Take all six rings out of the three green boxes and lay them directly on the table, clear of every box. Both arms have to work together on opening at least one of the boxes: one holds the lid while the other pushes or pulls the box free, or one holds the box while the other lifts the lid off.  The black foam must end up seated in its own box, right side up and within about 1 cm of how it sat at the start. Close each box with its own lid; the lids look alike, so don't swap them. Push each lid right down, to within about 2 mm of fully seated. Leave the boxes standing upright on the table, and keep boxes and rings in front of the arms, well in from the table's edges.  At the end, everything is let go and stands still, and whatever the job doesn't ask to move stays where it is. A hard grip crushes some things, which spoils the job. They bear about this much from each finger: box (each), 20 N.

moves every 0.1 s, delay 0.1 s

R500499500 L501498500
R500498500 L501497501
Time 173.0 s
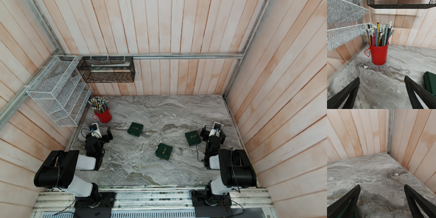C551 R575700371532521592594503467093 L397701371479521596598496522094

R492493497496495501500 L512490506501502502500
R483488495493491502500 L522482511502504503500
R463485488484480503500 L544474522504509506500
R446491483473471504500 L557471530506512508500
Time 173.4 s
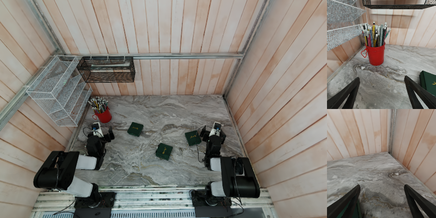C551 R573696370528523593596503471093 L402699373483520596598497518094

R431506477462463502500 L565480533506513510500
R424523469453458498500 L564492532505513511500
R421540460447456493500 L548503525503509510500
R422541453447456489500 L533502519505506508500
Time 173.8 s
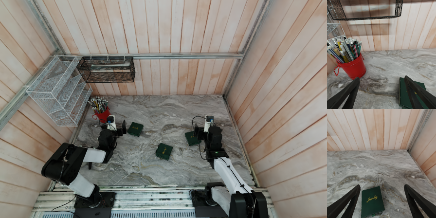C551 R553687367495544589600501505093 L424695383499515599600504500094

R424533450451456484500 L515502511506502504500
R428524450455457481500 L506505507505500502500
R433518450460458477500 L502503504505499501500
R438514450463459474500 L502500503505499501500
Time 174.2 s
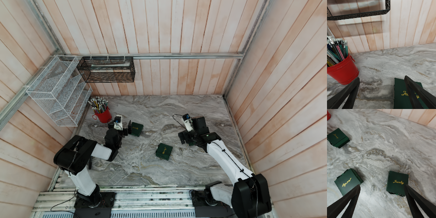C551 R527693358472580552587498549093 L429699386503514599600509496094

R442513451467460470500 L502496502504500500500
R446512453471461467500 L502495502504500500500
R459520458477466467500 L501495501
R472527463482471469500 L502496501
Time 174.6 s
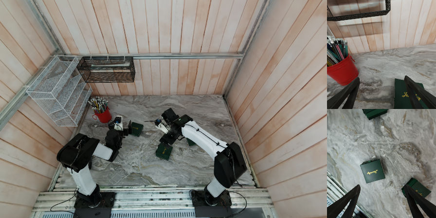C551 R501696347480597515556499583093 L429699386502512599600509497094

R494535472487481476500 L501498501
R506538482492489483500
R512531490496495490500
R511527494498498493500
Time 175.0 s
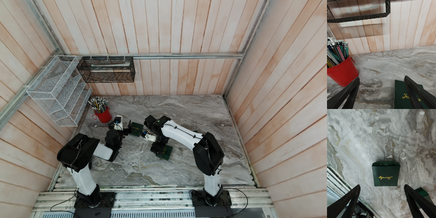C551 R494707340498600501538500593093 L429699387502511599600509497094

R508519497498499496500
R506513498499499497500
R506508498499499497500
R506506497498499497500
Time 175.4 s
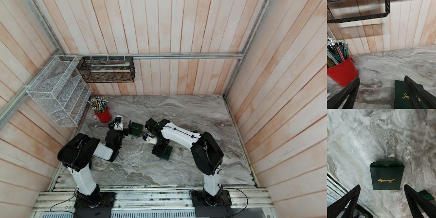C551 R495712339500600501537499593093 L430699387502510599599510497094

R506504497498499496500
R507504497498499496500
R507504496498499496500
R507504497498499496500
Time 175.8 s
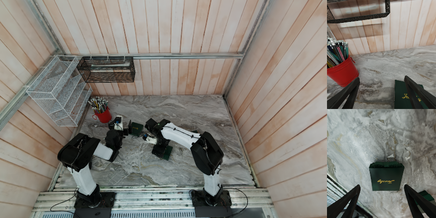C551 R495712340500600502537499593093 L430699387502510599599510497094

R506504496497499497500
R505503497498500497500
R503501497
hold
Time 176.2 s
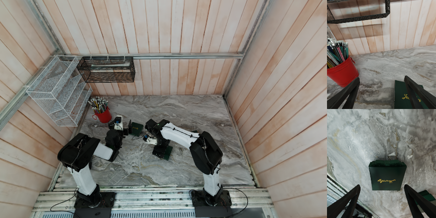C551 R496713339503600500536499593093 L430698387502510599599510497094

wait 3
R500500501
R500501502
R503504504
R505507506
R506510508
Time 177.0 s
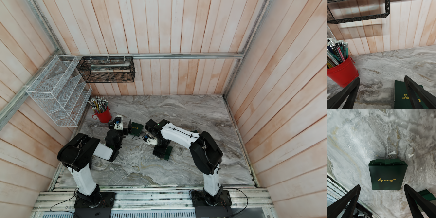C551 R497713338504600499536499593093 L430698387502510599599510497094

R506510510
R503508509
R500507507
R498505505
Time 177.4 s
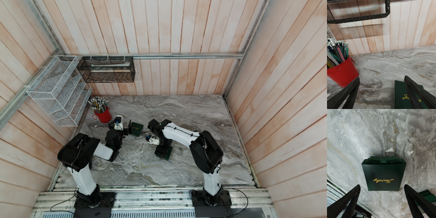C551 R499716340504600499537500593093 L430698387502510599599510497094

R498504504
R498503504
R499503504
R499502504
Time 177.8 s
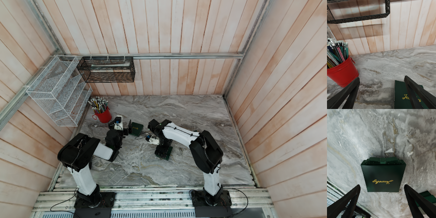C551 R499716340504600499537499593093 L430698387502510599599510497094

R499502503
R499501501
hold
hold
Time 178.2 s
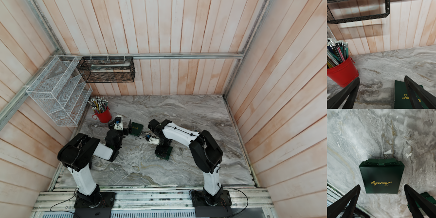C551 R499717341503600500536499593093 L430698387502510599599510497094

hold
R500502500
R500503500
R500507500500501500500
R500509500
R500509500
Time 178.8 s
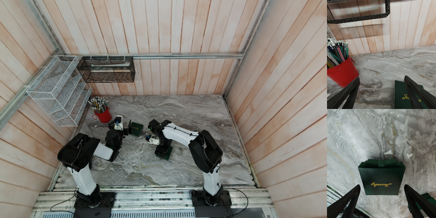C551 R499718341503600500536499593093 L430698387502510599599510497094

R499509501
R498508502
R498508502
R499506501
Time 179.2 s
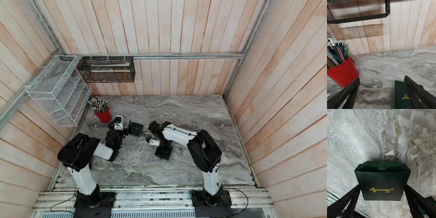C551 R499721341504600499536499593093 L430698387502510599599510497094

R499504501
R499502501
hold
hold
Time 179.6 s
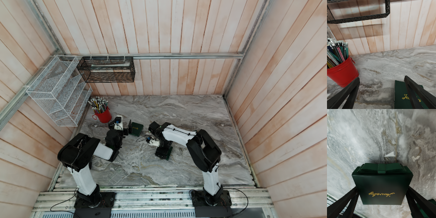C551 R499722341503600500536499593093 L430698387502510599599510497094

hold
hold
R500500500499501500495
R500500500500501500495
R500500500500501500494
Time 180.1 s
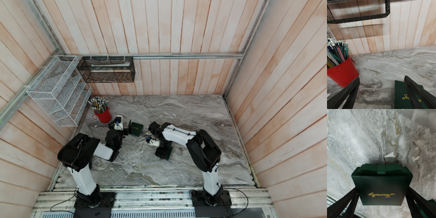C551 R499723341503600500536499593090 L430698387502510599599510497094

R500499500500501501494
R500499500500501501494
hold
hold
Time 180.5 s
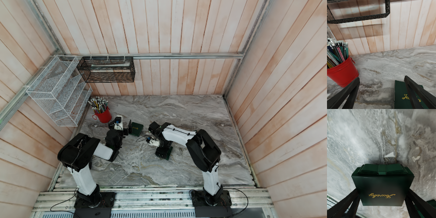C551 R499723341503600500537499593084 L430698387502510599599510497094

hold
R500498501
R500497501
R500491502
R499485502
R500474502500502500500 L501501499
R500463502500503500500 L502501499
R504453502500516500500 L513500492500504500500
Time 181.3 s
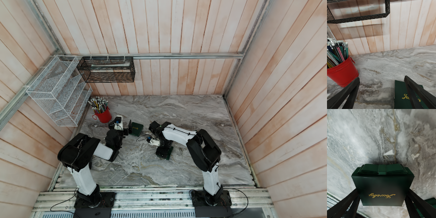C551 R500721341504600498538500592084 L430699387502510599599510497094

R510447501500527500500 L522500485500508500500
R520452498498544500500 L541500471500515500500
R526460496497555500500 L554498460500521500500
R529473494495563500500 L566491453502525499500
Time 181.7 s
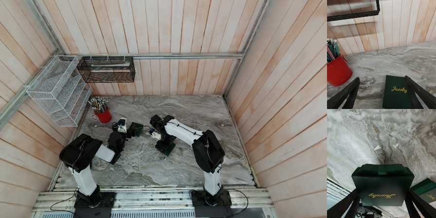C551 R503710343504600498563499578084 L439702382511514598599511487094

R527482493494566501500 L570484452504527498500
R525488492495567503500 L570485451505528497500
R524491492495568503500 L568488451504528497500
R522491494496568505500 L568489450503528497500
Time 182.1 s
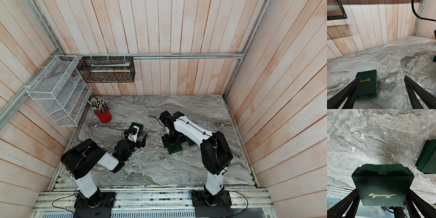C551 R513707343502600491597500523084 L463701367540514591591510459094

R519490498498569506500 L568490450503528498500
R519490500499568506500 L569492450503528498500
R517490502500568507500 L570494452503528498500
R514491504502560506500 L568504455502527498500
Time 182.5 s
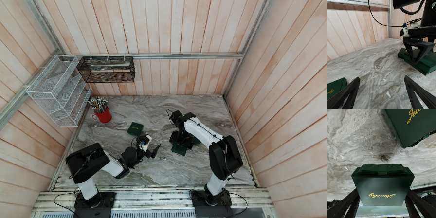C551 R523706342494599490590501456084 L487700351565513575574509434094

R511492504502553506500 L565512456501526499500
R504492505502536505500 L548517466501520498500
R500493505502523504500 L533516475502515497500
R496495504503512503500 L516509487503508496500
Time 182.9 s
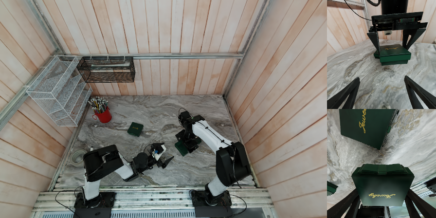C551 R528706342487599495558503418084 L506708338581515556556509417094

R496496502502506502500 L508502494503505495500
R497495501502502502500 L504491497504503495500
R496493502503501502500 L503487498504502495500
R496493502503500502500 L502488498503502495500
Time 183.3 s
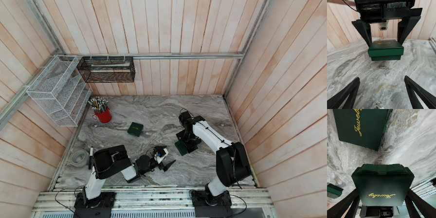C551 R528707342486599496551503414084 L509712336583515553552509415094

R497493501 L502489498503502496500
R497493501 L502491498503502496500
R497494500 L502492498502502497500
R498496500 L502494498502501498500
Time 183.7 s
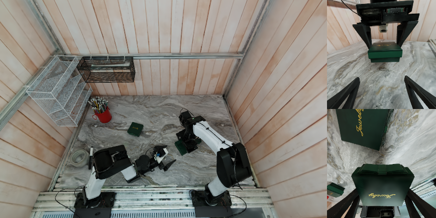C551 R527706343485599498550505414084 L509711336584512553552509415094

R499498500 L501496499
L500498499
hold
hold
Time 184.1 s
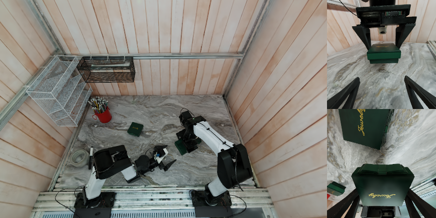C551 R527705343485599498550506414084 L509709336584510552552510415094

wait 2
L502501501
L504501501
L511501504499500500500
L517502507
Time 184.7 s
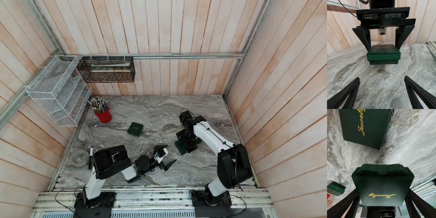C551 R527705343485599498550506414084 L510708336585509552552510415094

L519506508498500501500
L516509507
L509512504497500503500
L504511502497499503500
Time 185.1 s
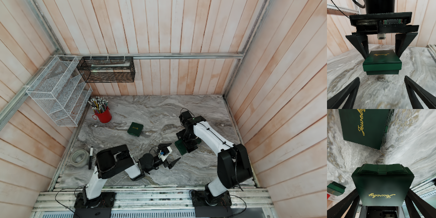C551 R527705343485599498550506414084 L516707338585506552551510415094

L501511502497499503500
L501509501497499502500
L500508502498499502500
L500508502498499502500
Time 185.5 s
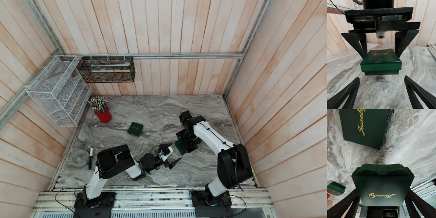C551 R527705343485599498550506414084 L517708338585507551551510414094

L500506502
L500504502
L500502501
hold
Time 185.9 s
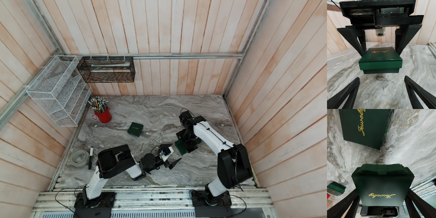C551 R527705343485599498550506414084 L517709338585509551551509414094

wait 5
L499500501
L500500502
L501500503
L506500505
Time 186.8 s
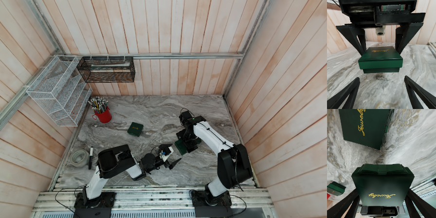C551 R527705343485599498550506414084 L517710338585510551551509414094

L509501508
L512502510
L512504510
L510504508
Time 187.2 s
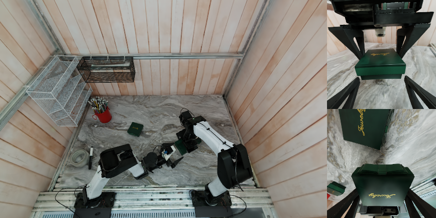C551 R527705343485599498550506414084 L521709340585508551551509414094

L507504506
L503503504
L501503503
L500502502
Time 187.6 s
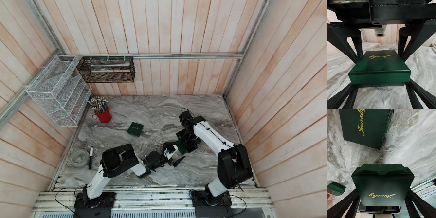C551 R527705343485599498550506414084 L523710341585509551551509414094

L500502502
L500501502
hold
L500500501500500500495
L500500501500500499495
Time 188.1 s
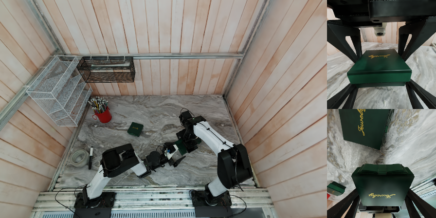C551 R527705343485599498550506414084 L524711341585509551551509414093

L500500501500500499494
L500500501500500499494
L499497501500499499494
L499496501501499499494
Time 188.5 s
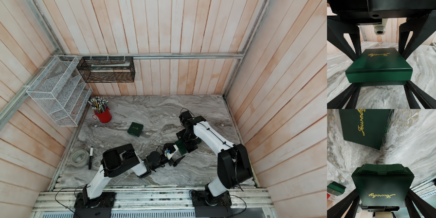C551 R527705343485599498550506414084 L524712341585510551551509414085

L500496501501500499494
L500497500501500499494
L500497500
L500496500
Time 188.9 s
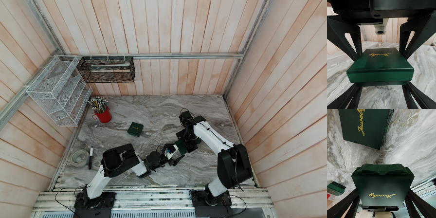C551 R527705343485599498550506414084 L523712342585510552551509415079

L500497500
L500497500
L500497500
L500497500
L500497500
L500497500
L500498500
L500498500
L500498500
L500498500
L500498499
L500498499
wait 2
R500500501
R499499501
R500494501
R500489502
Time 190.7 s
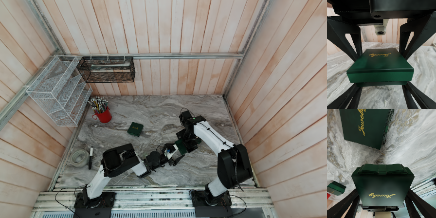C551 R527704343485599498550506414084 L523711342585509552551509415079

R502483501
R502478501 L500503499
R503477500 L500508499498500503500
R503476500 L500512499497500505500
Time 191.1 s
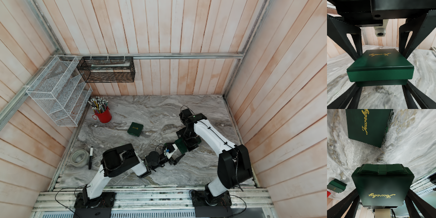C551 R527700343485599498552506415084 L524708342585504552552508415079

R503480499 L500513499497500505500
R503484498 L500510499498501504500
R503485496 L500504499
R504483495497500498500
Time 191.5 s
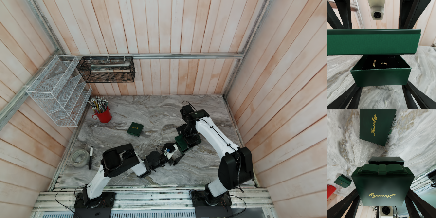C551 R527693344484599501552509415084 L523711342585510552552508415079

R500486501496493497500 L500497500
R497492506496487496500 L500497500
R490502515495477494500 L500496500
R486509522495469493500 L500496500
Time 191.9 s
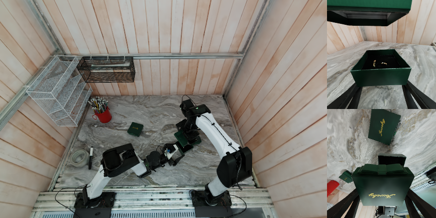C551 R526686348483599502556511418084 L523712342585510552551508414079

R482510527497462492500 L500497500
R482509529499459492500 L500496500
R483508528501457491500 L500496500
R484509529501457490500 L500496501
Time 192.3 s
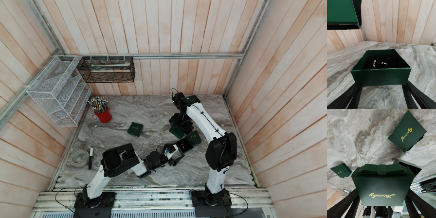C551 R518686359487599498580510441084 L523712342585510552551509414079

R484519529500457489500 L500496501
R484529530500457488500 L500497500
R488551524498461488500 L501498500
R491565520498465489500
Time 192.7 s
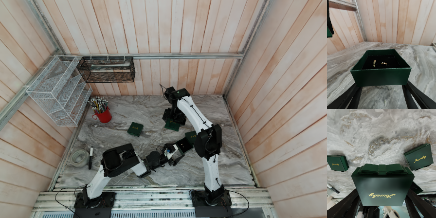C551 R511690371493600500597507477084 L523711342585509552551509414079

R496574513497475491500
R498579509497483493500
R499575506498490495500
R498569505499493497500
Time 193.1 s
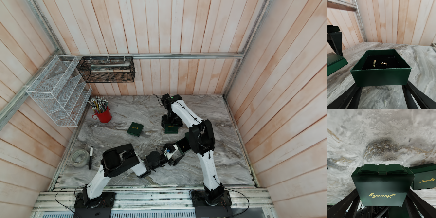C551 R509709374500600495600500500084 L523711342585509552551509414079

R498555505500496498500
R498546504501497498500
R500534502500498498500
R502528498499498497500
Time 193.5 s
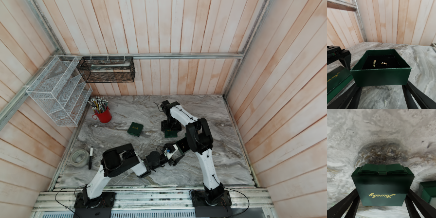C551 R509722375500600496600500503084 L523711342585509552551509414079

R502522496498498497500
R503520494497498496500
R504519493497498496510
R504519493497498496510
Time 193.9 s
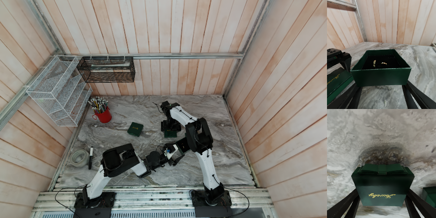C551 R508723376499600498600501503085 L523711342585509552551509414079

R505519492496498496506
R505518492496498496500
R504515493496498496500
R503511494497499497500
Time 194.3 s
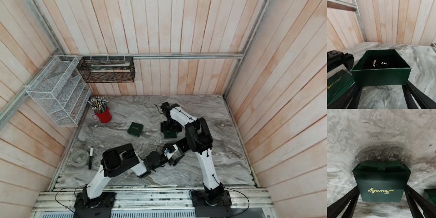C551 R509726376500600497600500504092 L523711342585509552551509414079

R501505497
R501502498
R501502498
R501502498
R501502498
R501502498
R501502498
R501502498
R501502498
R501502498
R501501498
R501502498
R501502498
R500500499
R500499499
R500490500
R500481500
R501464498500499500500
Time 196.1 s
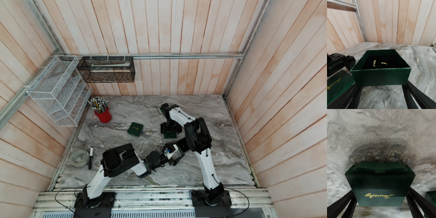C551 R509727375503600495600498505092 L523711342585509552551509414079

R501448497501498501500
R505430491504494504495
R509415484506491507495
R514407475508487509494
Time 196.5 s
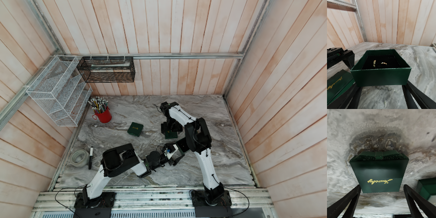C551 R511720371505599490600495508089 L523711342585509552551509414079

R518408468508485510494
R521431462506484510494
R521453459504483510494
R521472460503483511494
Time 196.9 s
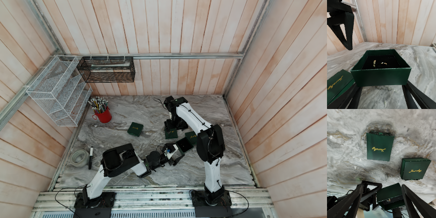C551 R516698361501600496597500523081 L523711342585509552551509414079

R519479464504483512494
R515480470506483514494
R511480474508483515494
R506483483508486514494
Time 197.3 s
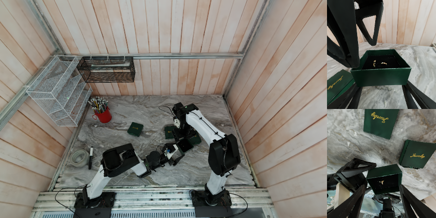C551 R525697346498600491592506539072 L523711342585509552551509414079

R503488489508488513494
R498493498508492511494
R496497503508496510494
R493493507508498509494
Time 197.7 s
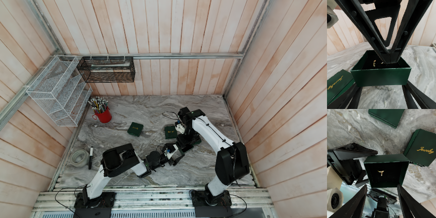C551 R529698339494599490587511549063 L523711342585509552551509414079

R493489509508500509494
R493485510509501509494
R494484509508501508494
R494484508508501508494
